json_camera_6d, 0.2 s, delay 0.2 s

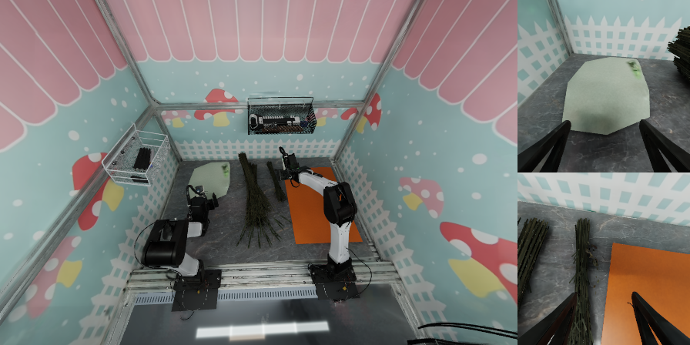R 162 6 1023, -8 -1 100, 98 -16 8, 73. L -300 135 928, -19 -45 87, 98 -16 13, 93. Camera 884, 2 -65 -76
{"right": {"position": [0.162, 0.006, 1.023], "rotation": [-0.159, -0.987, -0.020, 0.984, -0.160, 0.078], "gripper": 0.073}, "left": {"position": [-0.300, 0.135, 0.928], "rotation": [-0.077, -0.881, -0.467, 0.978, -0.157, 0.135], "gripper": 0.093}}

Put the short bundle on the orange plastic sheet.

{"right": {"position": [0.129, 0.005, 1.038], "rotation": [-0.166, -0.977, 0.134, 0.982, -0.151, 0.117], "gripper": 0.066}, "left": {"position": [-0.300, 0.135, 0.928], "rotation": [-0.077, -0.881, -0.467, 0.978, -0.157, 0.135], "gripper": 0.093}}
